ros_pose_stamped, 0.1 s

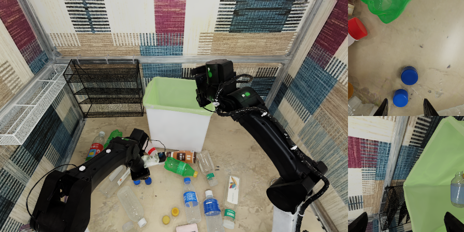R 491 -63 421, 91 20 -35, -29 -28 -91, 92. L 308 160 81, 9 -19 -98, -96 -28 -3, 40. Camera -64 62 804, 70 -5 -71, -5 -100 1
right_pose: {position: {x: 0.4912, y: -0.0629, z: 0.4209}, orientation: {x: -0.692, y: 0.446, z: -0.401, w: 0.403}}
right_gripper: {position: 0.0924}
left_pose: {position: {x: 0.3077, y: 0.1605, z: 0.0810}, orientation: {x: 0.794, y: -0.599, z: 0.093, w: 0.051}}
left_gripper: {position: 0.0404}

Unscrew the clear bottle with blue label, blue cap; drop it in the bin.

right_pose: {position: {x: 0.4571, y: -0.0620, z: 0.4069}, orientation: {x: -0.739, y: 0.423, z: -0.374, w: 0.367}}
right_gripper: {position: 0.0928}
left_pose: {position: {x: 0.2997, y: 0.1582, z: 0.1105}, orientation: {x: 0.769, y: -0.625, z: 0.121, w: 0.060}}
left_gripper: {position: 0.0411}
